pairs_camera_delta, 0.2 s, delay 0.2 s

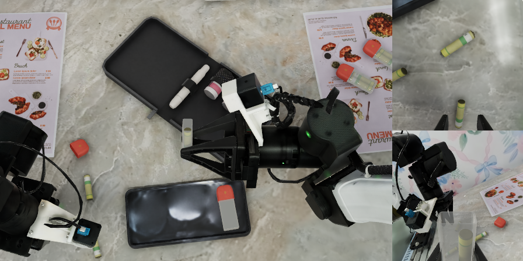R -6 22 709, -100 -1 1, 1 -67 74, 25. L -229 151 779, 15 42 90, -28 89 -37, 27. Camera 850, 0 -36 -93

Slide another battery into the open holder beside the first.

R: position x=+1 y=+4 z=+2 rotation rx=-0.1 ry=+0.0 rz=-0.7 grip=-25 | L: position x=-24 y=-1 z=+11 rotation rx=+4.0 ry=-6.0 rz=+8.7 grip=+1
